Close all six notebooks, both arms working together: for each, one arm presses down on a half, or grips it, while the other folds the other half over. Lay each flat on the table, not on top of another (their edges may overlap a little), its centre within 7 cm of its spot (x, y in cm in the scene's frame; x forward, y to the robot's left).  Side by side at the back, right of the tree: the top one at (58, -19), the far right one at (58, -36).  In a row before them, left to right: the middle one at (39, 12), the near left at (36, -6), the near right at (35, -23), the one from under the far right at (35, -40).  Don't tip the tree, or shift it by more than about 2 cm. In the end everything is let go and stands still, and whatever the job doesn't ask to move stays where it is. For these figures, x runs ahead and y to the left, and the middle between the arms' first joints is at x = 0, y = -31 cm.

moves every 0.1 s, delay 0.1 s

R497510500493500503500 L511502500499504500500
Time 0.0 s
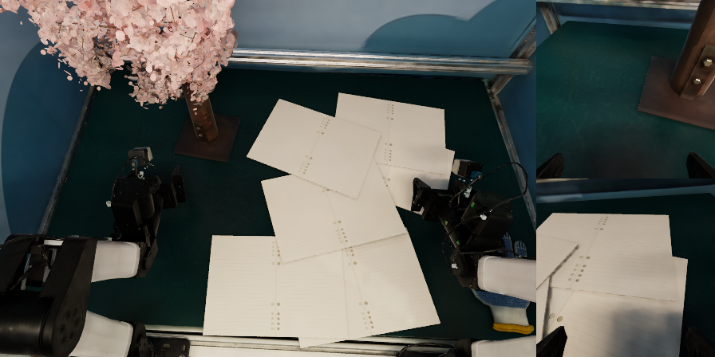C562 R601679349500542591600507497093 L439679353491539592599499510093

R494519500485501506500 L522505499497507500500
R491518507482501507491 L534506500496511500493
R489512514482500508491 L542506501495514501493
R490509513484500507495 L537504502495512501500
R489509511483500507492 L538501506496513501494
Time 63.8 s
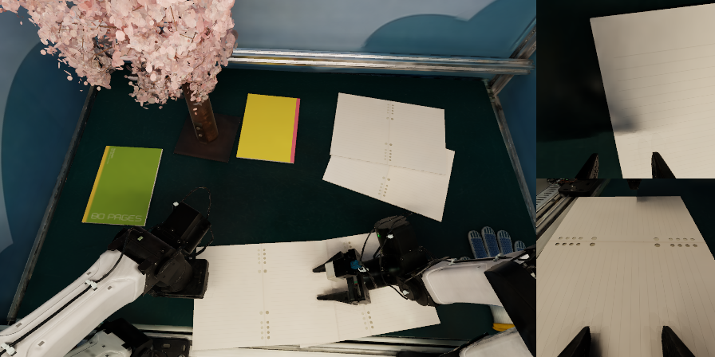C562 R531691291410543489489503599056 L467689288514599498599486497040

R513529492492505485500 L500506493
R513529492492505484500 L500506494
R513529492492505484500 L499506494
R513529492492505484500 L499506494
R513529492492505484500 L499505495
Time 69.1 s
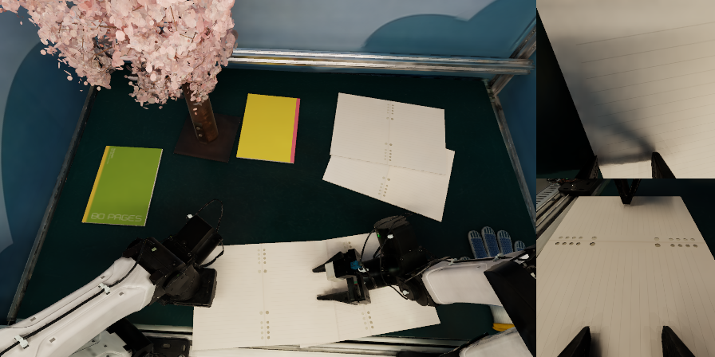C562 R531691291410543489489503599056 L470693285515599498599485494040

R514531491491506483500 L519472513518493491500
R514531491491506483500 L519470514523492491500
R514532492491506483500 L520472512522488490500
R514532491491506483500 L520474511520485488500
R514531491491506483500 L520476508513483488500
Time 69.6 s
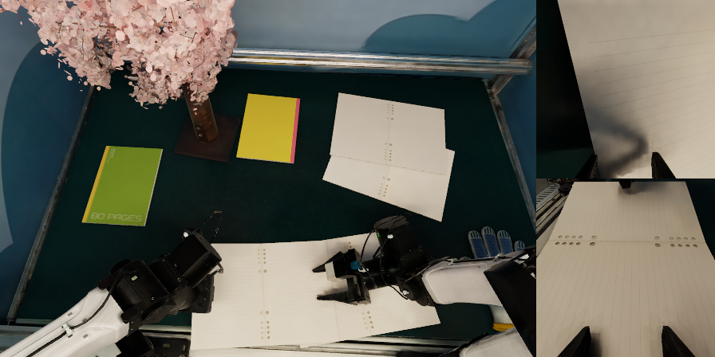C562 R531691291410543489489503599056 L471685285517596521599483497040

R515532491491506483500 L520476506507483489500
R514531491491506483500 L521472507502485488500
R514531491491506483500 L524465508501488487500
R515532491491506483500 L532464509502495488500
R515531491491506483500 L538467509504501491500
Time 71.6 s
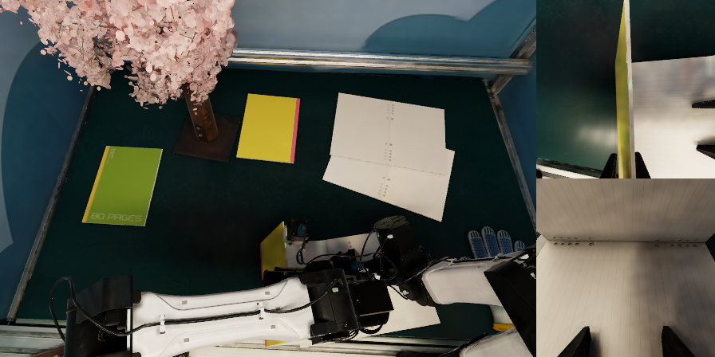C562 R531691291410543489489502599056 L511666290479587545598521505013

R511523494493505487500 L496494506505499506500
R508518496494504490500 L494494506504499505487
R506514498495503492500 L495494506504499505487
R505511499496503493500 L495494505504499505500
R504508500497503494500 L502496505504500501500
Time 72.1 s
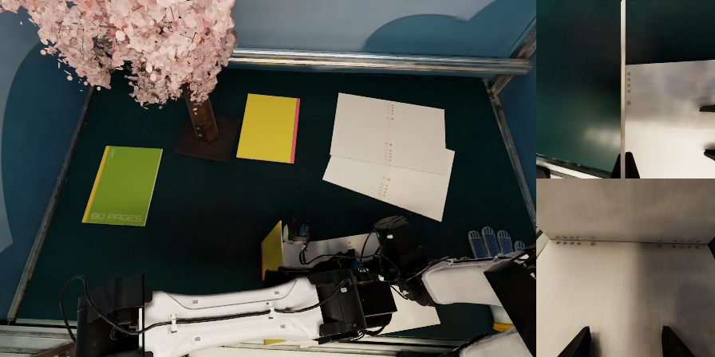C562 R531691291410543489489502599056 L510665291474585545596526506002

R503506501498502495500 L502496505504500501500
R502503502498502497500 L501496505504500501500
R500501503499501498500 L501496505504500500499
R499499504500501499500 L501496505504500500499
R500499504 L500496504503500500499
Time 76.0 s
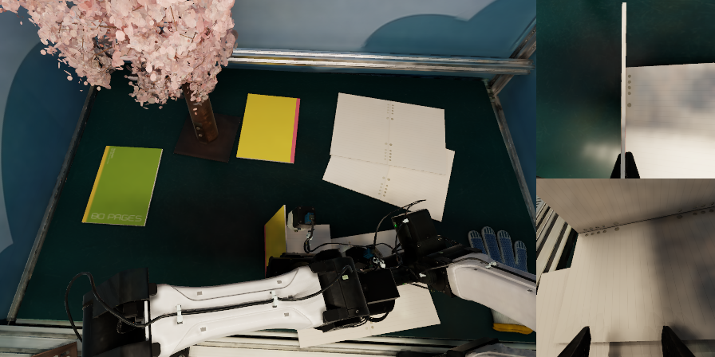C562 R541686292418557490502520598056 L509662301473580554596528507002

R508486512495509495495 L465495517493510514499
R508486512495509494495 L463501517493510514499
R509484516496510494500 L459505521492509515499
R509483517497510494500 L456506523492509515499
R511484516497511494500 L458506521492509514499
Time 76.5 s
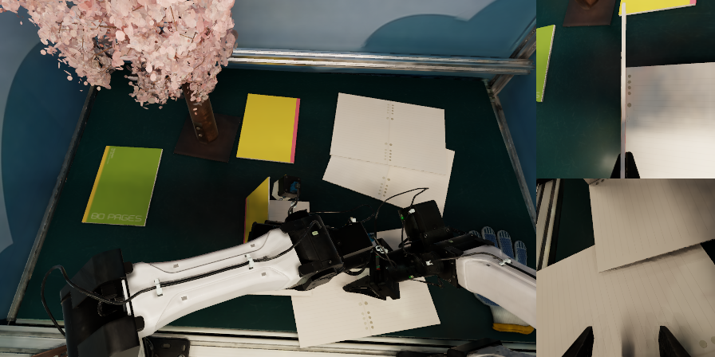C562 R547685295426567494518529594051 L499660315467575556592538504002

R511485515496511494500 L459506520492509513499
R507486512499508497500 L471505510492509510499
R507486513499508497500 L471506510492509509499
R508485513499509496500 L469507511491509508499
R510484516499510495500 L463508516491508508499
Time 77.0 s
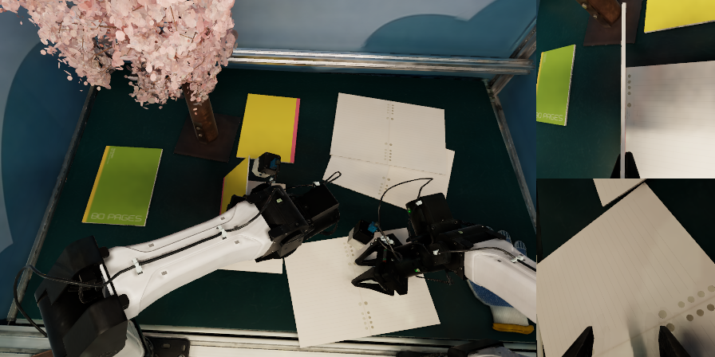C562 R552685296434575495533535588051 L489660325462572558589545502002

R506484515501507498500 L471507509491507507499
R508485513500508497494 L474507509492507505499
R510486512499509496494 L473508510491508505499
R512486513499511495500 L467509513491508504499
R515485514498512493500 L461509516491506503499
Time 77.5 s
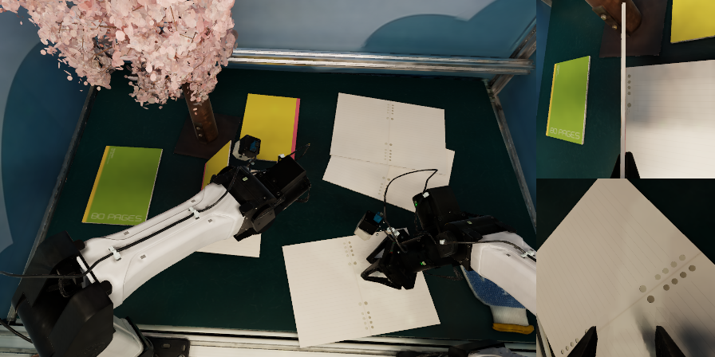C562 R558684299443582497549537579046 L475661336457571556586551501002

R518486513498513492500 L465509514491506502499
R514486512499511494500 L478509507491508501499
R516488510498512493495 L483510504492508500499
R517489509498512492495 L486511501492507499499
R513488510500510494500 L490511498492506498499
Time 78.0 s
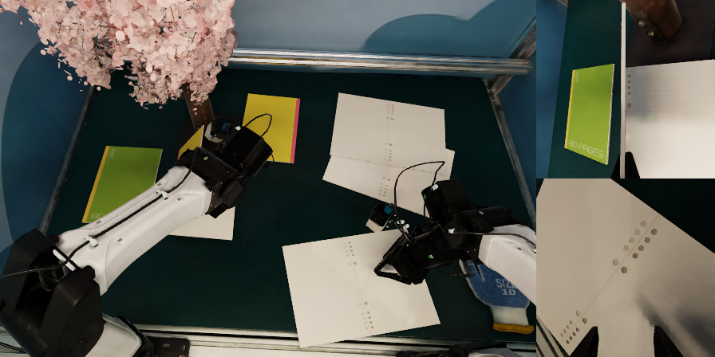C562 R565683300454589496564536568042 L463660343453569555584555502002

R513489510500510495500 L493510495492505497499
R512490509500509496500 L498511491491505497499
R512490509501509496500 L498512489491505496499
R509490509502507497500 L498512488491505496499
R504491509503505499500 L500512488492505496499
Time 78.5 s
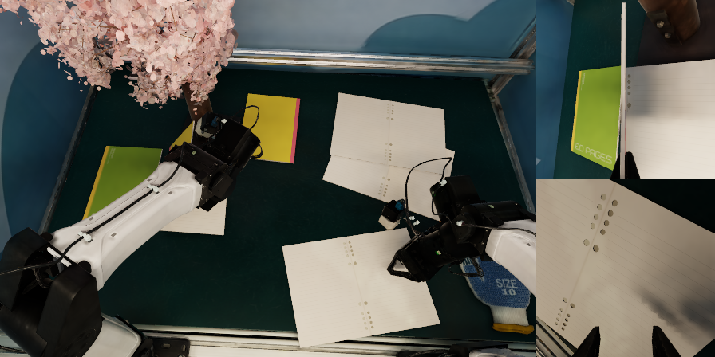C562 R572683300466594495577531555041 L458660345451569553583556504002

R502490512504504500500 L503515488492505496499
R502489515505504501500 L505518488492506496499
R502489517506504502500 L505520488492506496499
R503490517506504502500 L505522488492506496499
R500491515506502503500 L505519488492506496499
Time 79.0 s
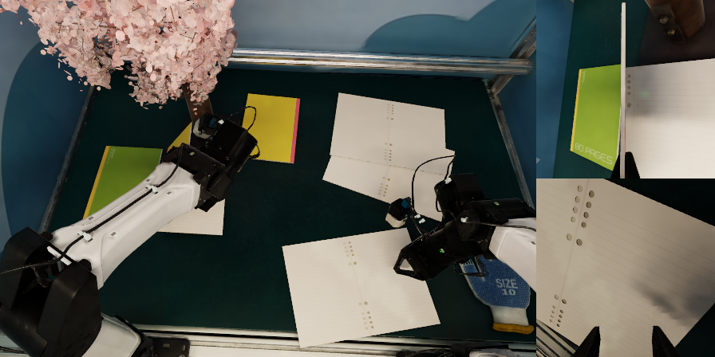C562 R576682300470595495582528550041 L458662345451569553583556504002

R497491514506501503500 L505517489492506496499
R495491513506500504500 L505515489492506496499
R494491512505500504500 L505514489492506496499
R494491512505500504500 L505514489492506496499
R494491512506499504500 L506514489492506496499
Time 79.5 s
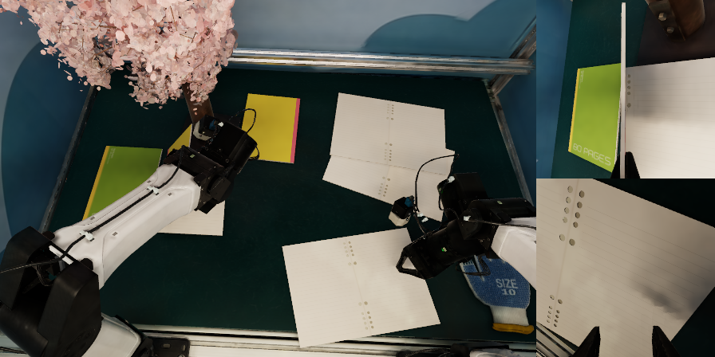C562 R576682301471596496583527549041 L458663345451569553583556504002

R494493510505499504500 L505512490492505496499
R495495507504499504500 L505507493494504496499
R495496506503500504500 L504504495496503497499
R496497504503500503500 L502503496498501498499
R498498503 L501503497
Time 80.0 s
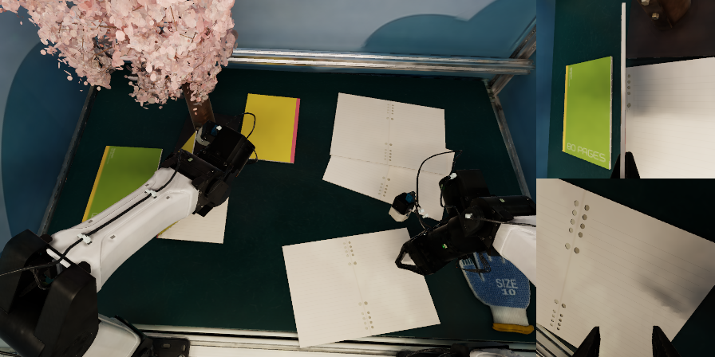C562 R575680303468595499582528550041 L459666343456574551585553497002

R499498501 L500502498
hold
hold
hold
hold
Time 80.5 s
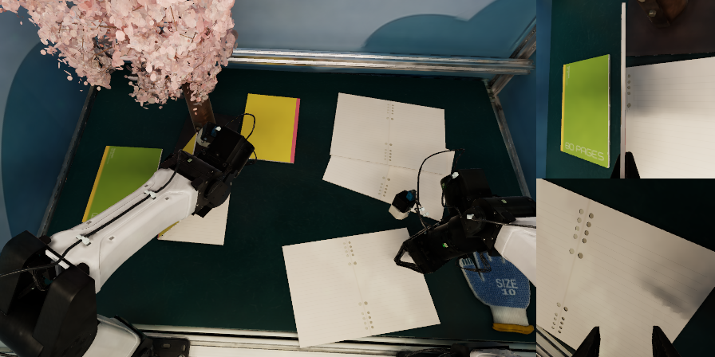C562 R575679304467594501582528550041 L459666342456574551585553496002

R501502499
R501502499
R501501499
R500501499
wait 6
R508503495496504495500 L500505501
R516504492493508491500 L500509501
R523506490491511488500 L500513501
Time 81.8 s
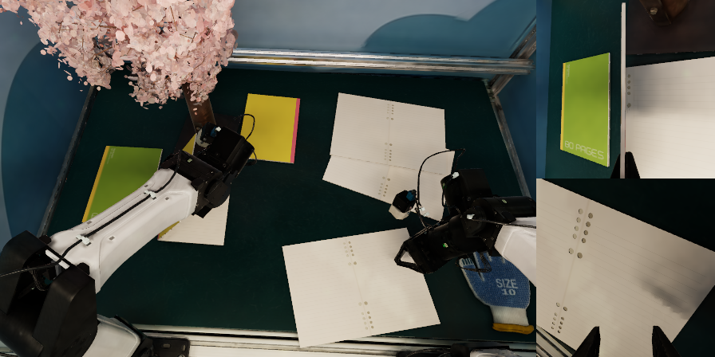C562 R576680303469595500583527549041 L458667342456574550585553497002

R528506488489513485500 L501515502
R532506489489515484500 L501511504500501500514
R535506489489517483500 L502508504500501500510
R527504494493513487500 L508510503499501497512
R518502498496508492500 L514511503500501495500
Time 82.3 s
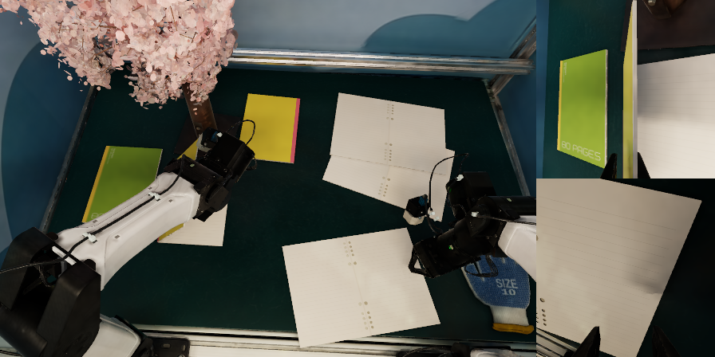C562 R584682300481598494592519533041 L458669342455574550584554497013

R510501500497504495500 L522519503500501492517
R507501500498503497500 L528526503500500490515
R506500500498502497500 L531530502500500488525
R505500500498502497500 L529530502500500488517
R505500500498502497500 L522522502500499489509
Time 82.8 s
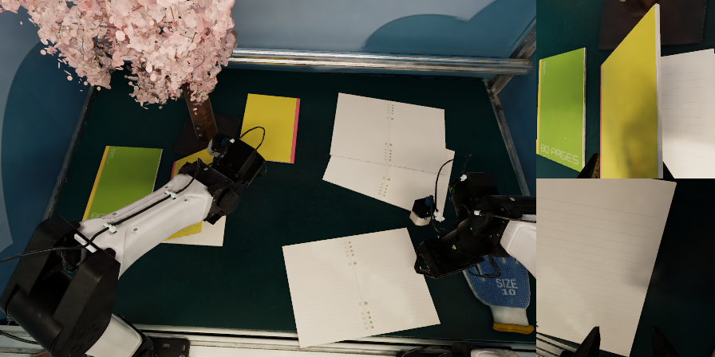C562 R587682300485599493594517529041 L464676341459577550587549496043

R504499500498501498500 L519519503501499489508
R504499500 L517517504501500490508
R502499501 L517517503501500491500
R501499500 L516511503500501493500
L515505502500500494500
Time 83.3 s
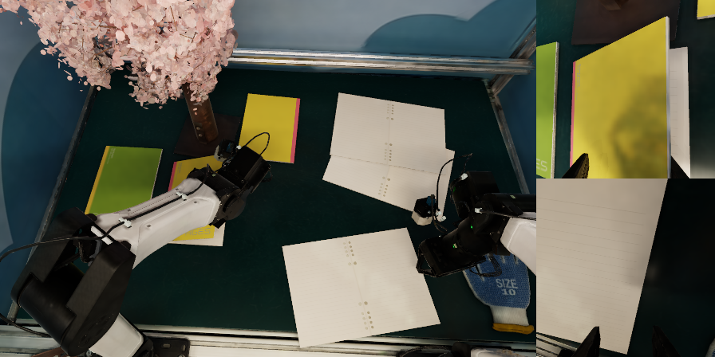C562 R588682300486599492595516528041 L469682341465579550591542497055

L514500502500500496500
L514497503500500496500
L514494503500501497500
L512494504500500497500
L510496503
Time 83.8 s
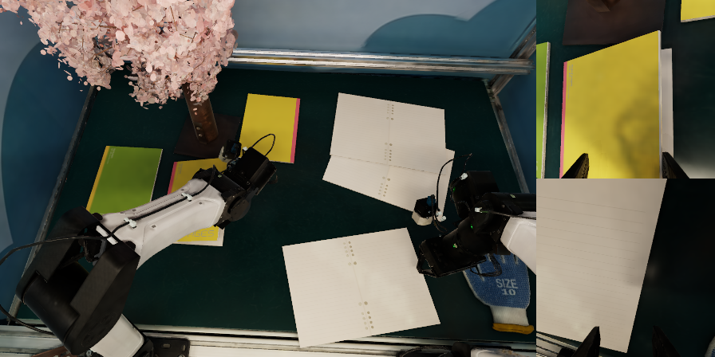C562 R588682300486599491595515528041 L472681341467580550592540497055

L508498503
L506499503
L506500503
L506500503
L507500504
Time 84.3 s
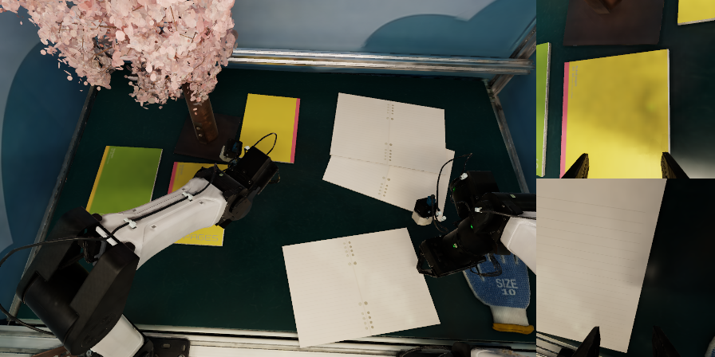C562 R588682300486599491595515528041 L473681341467580550592539498055

L506500503
L505500501
L503500500
hold
hold
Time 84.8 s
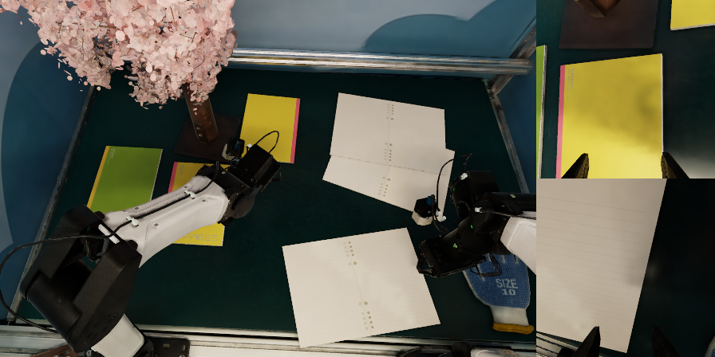C562 R588682300486599491595515528041 L474680342468581550592538497055

hold
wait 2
R501507505503500500500 L511501500499506496500
R501513510506500500500 L522501501498511491500
R501519503503500500500 L533499500498516487500
R502524491498501500500 L539495499499519485500
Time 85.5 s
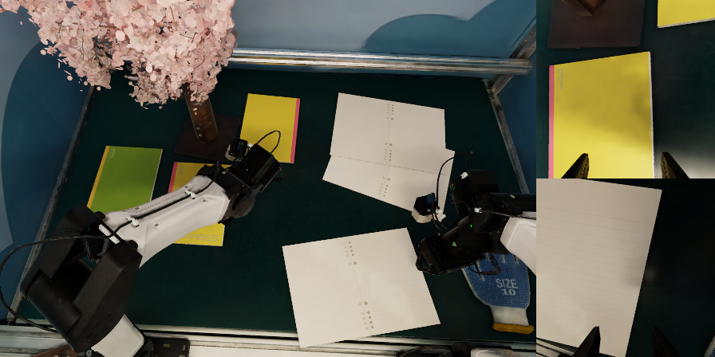C562 R588684302486599495595514528041 L478682341476584549594533491055

R502519489496501500500 L543490496501522483500
R502512492 L544486493502523482500
R502506497 L544485490503524482500
R502505497 L543486490504525482500
R501505496 L542488488505525483500
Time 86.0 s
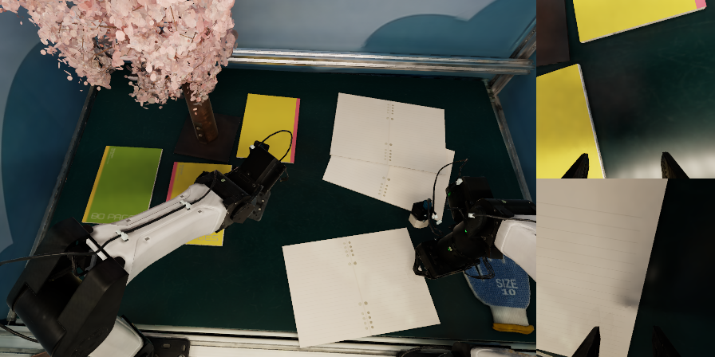C562 R588687300486599493595515527041 L494679338505587549593514467055

R501505495 L542488487506525483500
R501504495 L541486486507526483500
R501503497 L541484485508526482500
L539484484510526482500
L539483482511526482500
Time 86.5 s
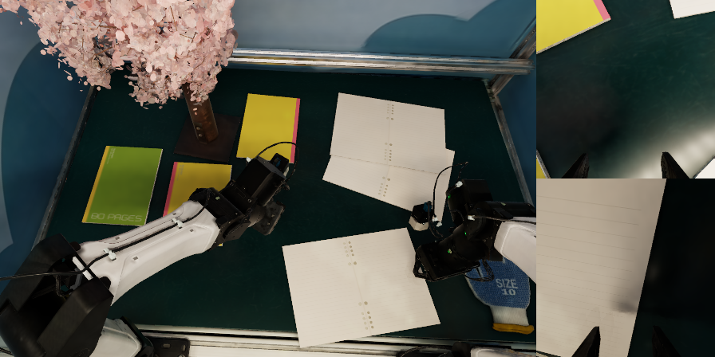C562 R588688299486599492595515527041 L506679331533583545582499443055

L537483480511526482500
L536482479512526482500
L534481478513526482500
L533481477514526481500
L531480475515526481500
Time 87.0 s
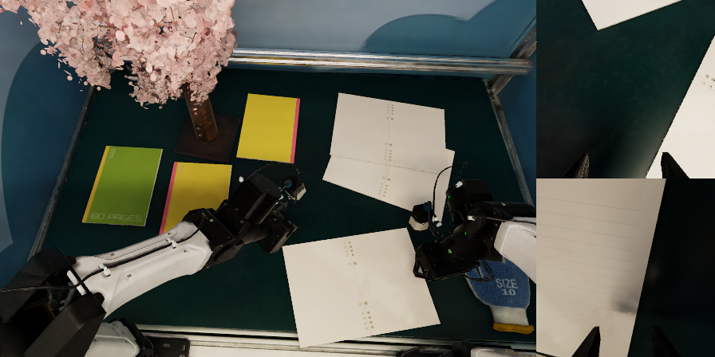C562 R588689299486599492595515527041 L515679323555575537564491424055

L529479474516526480500
L527478472518526480500
L525478471519526479500
L522480470520525479500
L520482469520525479500
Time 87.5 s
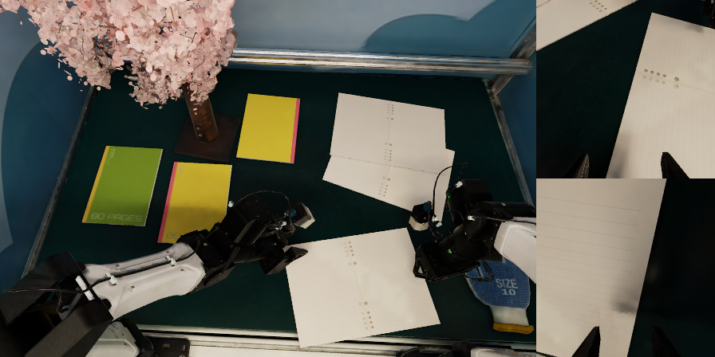C562 R588689299486599492595515527041 L522680310577559524537490408055

L517488469519523480500
L513495470517522482500
L506505474511516488500
L500510479506511493500
L500511487506507494500
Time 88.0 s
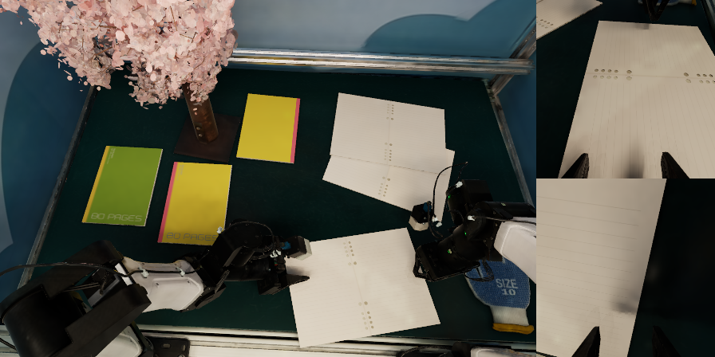C562 R588689299486599492595515527041 L524687299586549512517494402055

L501514492506505494500
L502510495506504495500
L503502496506504494500
L496509492501502500500
L491515489498502503500
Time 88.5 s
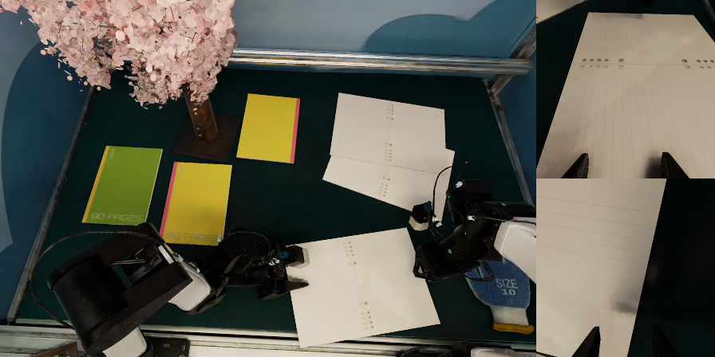C562 R588689299486599492595515527041 L525692299588545511514496401055

L489517488497501505500
L487521486495501507500
L485524485494501508500
L483526484493501510500
L482529483492501511500
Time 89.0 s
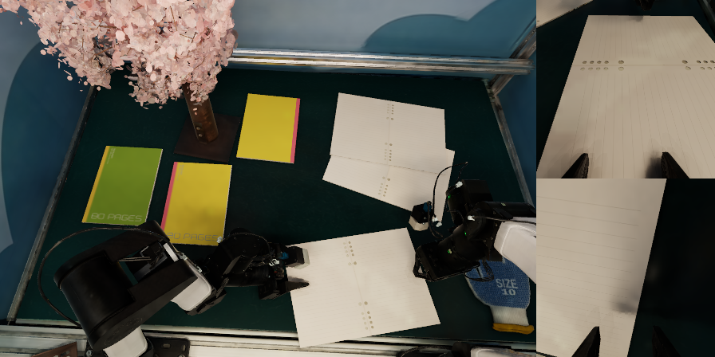C562 R588689299486599492595515527041 L525692299589545511514497401055

L481531482491500512500
L480532481491500512500
L478535480490500513500
L478535480490500513500
L478535480489500513500
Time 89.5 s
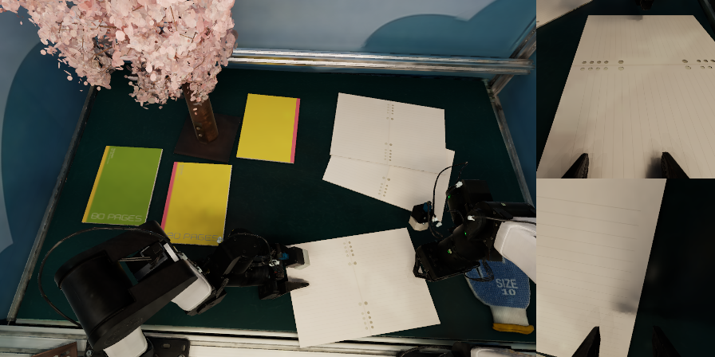C562 R588689299486599492595515527041 L525692299589545512514498401055

L478535480489500513500
L478535480489500513500
L478535480489500513500
L478535480489500513500
L478535480489500513500
L478535480489500513500
L478535480489500513500
R500506498500499500500 L478535480489500513500
R499512496500498500500 L478535480489500513500
R499515497 L478535480489500513500
R499514502 L478535480489500513500
R497511501501498500500 L478535480489500513500
R495510498499498500500 L478535480489500513500
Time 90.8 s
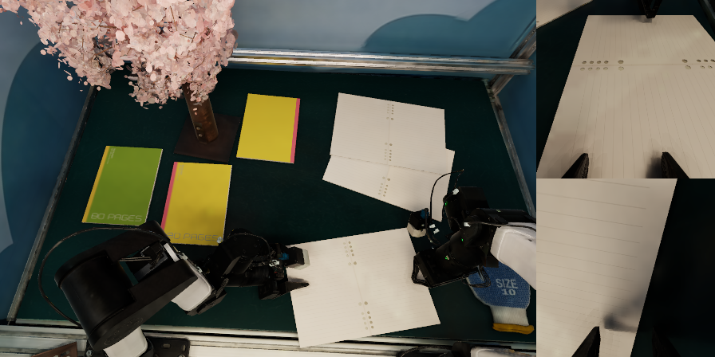C562 R588693296486599490595516528041 L525692299589545512514498401055

R491507496498498501500 L478535480489500513500
R488507494498498502500 L478535480489500513500
R487506494498499504500 L478535480489500513500
R484506493497500505500 L478535480489500513500
R483506493497500506500 L478535480489500513500
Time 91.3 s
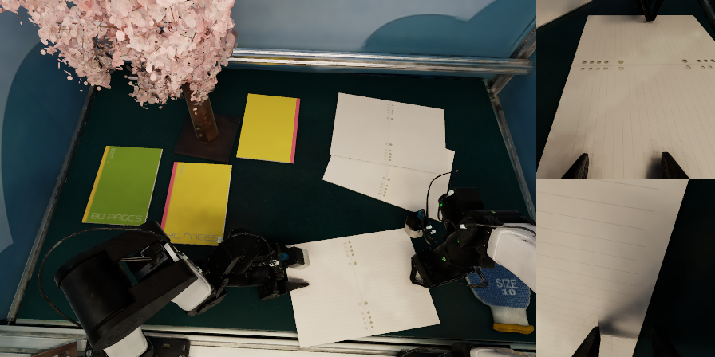C562 R588693296488599490595514529041 L525692299589545512514498401055

R481505492496500507500 L478535480489500513500
R481504493497500508500 L478535480489500513500
R482503494497500508500 L478535480489500513500
R484503494497500507500 L478535480489500513500
R485503495497500507500 L478535480489500513500
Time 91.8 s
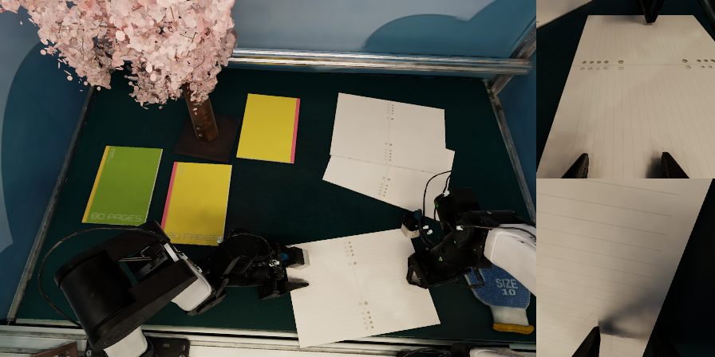C562 R586693296487599490594516530041 L525692299589545512514498401055

R487503495497500506500 L478535480489500513500
R487503495497500506500 L478535480489500513500
R487503495497500506500 L478535480489500513500
R487503495497500506500 L478535480489500513500
R488503495498500506500 L478535480489500513500
R488503495498500506500 L478535480489500513500
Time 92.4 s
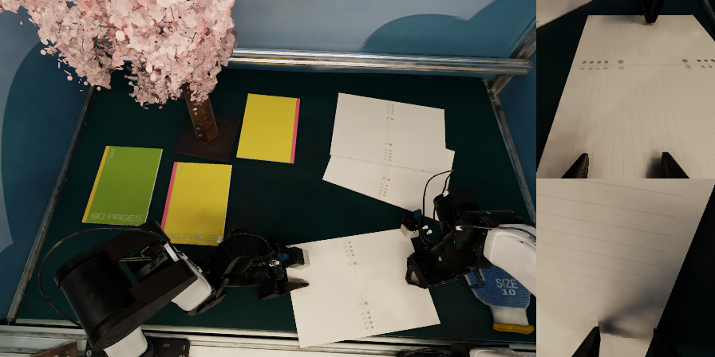C562 R585693296486599490594516529041 L525692299589545512514498401055

R486497497498499508500 L478535480489500513500
R485490499499499509500 L478535480489500513500
R484486499503500511500 L478535480489500513500
R483481499506501512500 L478535480489500513500
R482477500513502515500 L478535480489500513500
R481477499517503516500 L478535480489500513500
R481479498516508517500 L478535480489500513500
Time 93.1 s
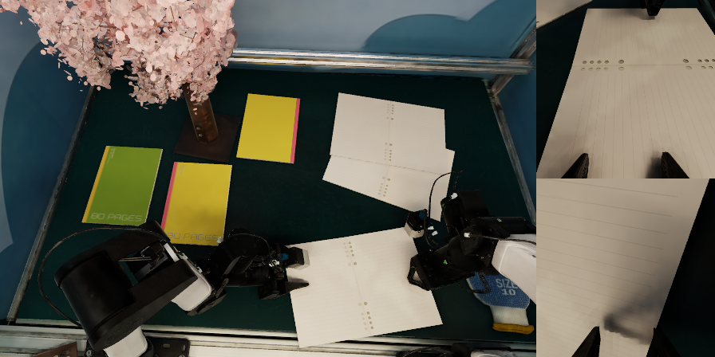C562 R585689295483599499595516528041 L525692299589545512514498401055

R482480498514511516500 L478535480489499513500
R482480498508515515500 L478535480489499513500
R483479498503517513500 L478534480489499513500
R482474499499514512500 L478534480489500513500
R480470500497511511500 L479534480488500513500
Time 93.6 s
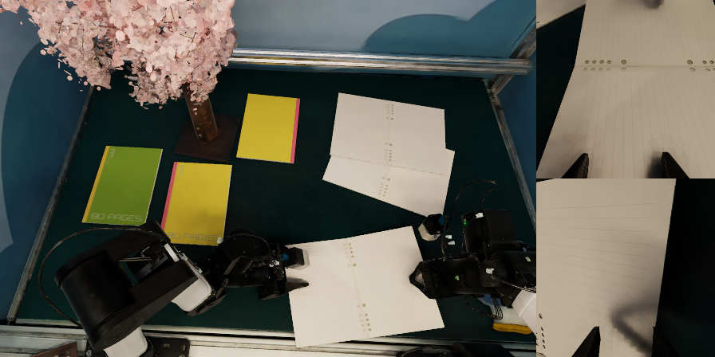C562 R583683294477596517597520516041 L525692299589545512514499401055

R471465504502503510500 L479535480488500513500
R463464507507497509500 L478535480488500513500
R467470508510499505500 L478534480488500513500
R476475510511506500500 L479534480488500513500
R486477512512510494495 L479534480489500513500
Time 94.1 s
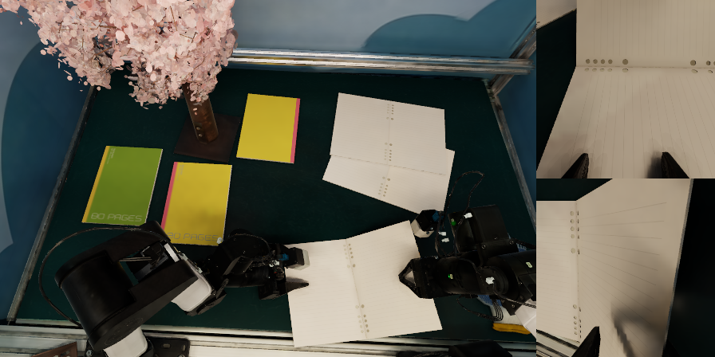C562 R573674292472594518595525517041 L525692299589545512514499401055

R489476515514511491495 L479534480489500513500
R489475517516510490495 L479534480489500513500
R489475517516510490500 L479534480489500513500
R489476517517509490495 L479534480489500513500
R488477517517509489500 L479534480488500513500
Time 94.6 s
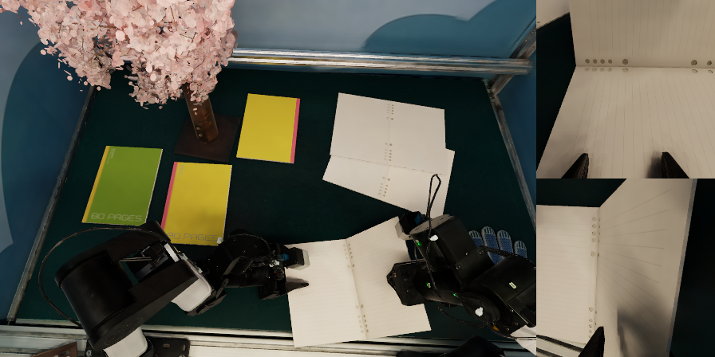C562 R566670292484595527598511519033 L525692299588545512514499401055

R486478516517509489495 L479534480488500513500
R485478516517509488500 L479534480489500513500
R482479515518509488493 L479534480489500513500
R480479514519508487495 L479534480488500513500
R474481513520506486492 L479534480488500513500
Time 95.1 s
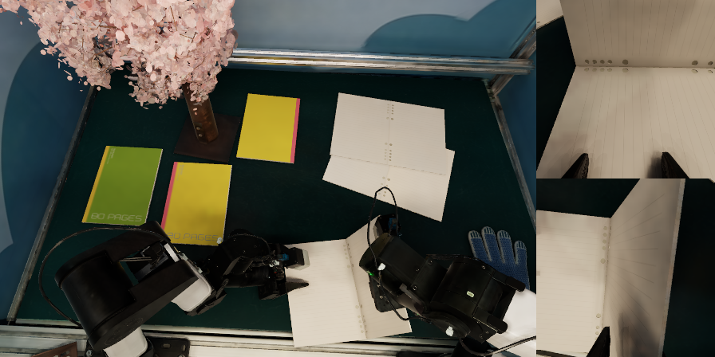C562 R558667291499594535598493520025 L525692299588545512514499401055

R471483512520505484494 L479534480489500513500
R471486511518504486492 L479534480489500513500
R473489510517503487495 L479534480488500513500
R480489510514503492500 L479534480489500513500
R485488510512502495500 L479534480489500513500
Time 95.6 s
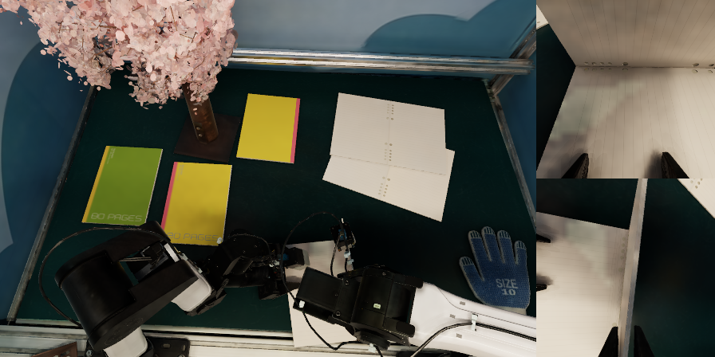C562 R546668290518587545593470521014 L525692299588545512514499401055

R492487511510502498500 L481529482490500511500
R495487511509501500500 L484524484491500509500
R496487511509501500486 L486518486493501507500
R496488511509500500486 L489514488495501505500
R496488511508500500500 L491510489496501503500
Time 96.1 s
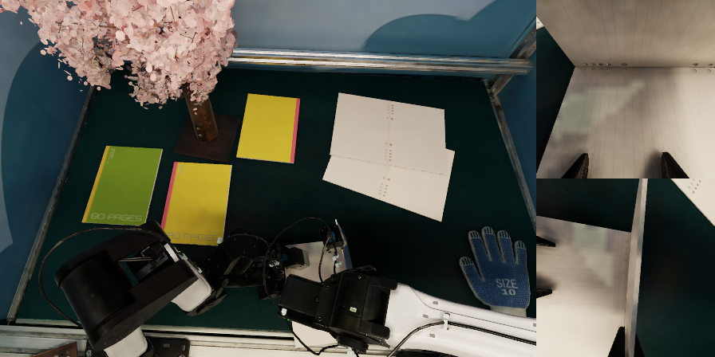C562 R544668291521585547592467518003 L525692299589545512514499401055

R496488509507499500500 L492507491497501502500
R496488509507499500500 L493506491497501502500
R496490509507499501500 L494504492497501501500
R496492508506499501499 L495502493498501501500
R496493508506500501499 L496499494499502500500
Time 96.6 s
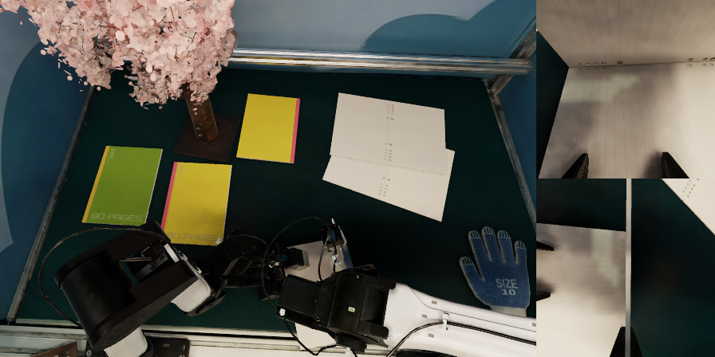C562 R544667291522585549592465518002 L525691299589544512514499401055

R497494508506500501499 L497498495
R497495507505500501499 L497498495
R498496507505500501499 L497499494
R498497506504501502499 L498499494
R498497505504501502499 L498499494
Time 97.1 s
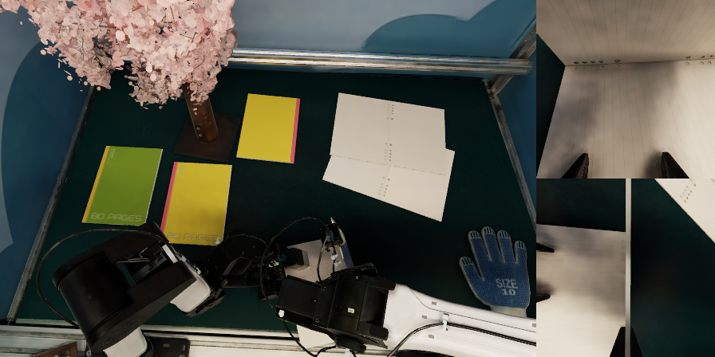C562 R543666291522583550591464519002 L525691299589544512514499401055

R499498505503501502499 L497500494
R498498504502501502499 L497500495
R499499503 L497500495
L498500494
L499501494
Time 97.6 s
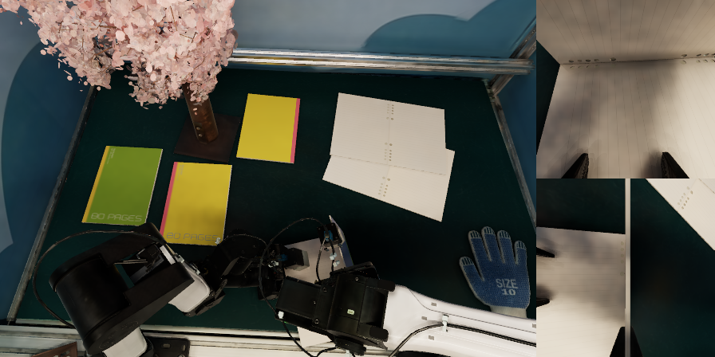C562 R543665292522582553591463519002 L525691298589544511513499401055

L499501496
L499501499
hold
hold
R500500498 L491488498
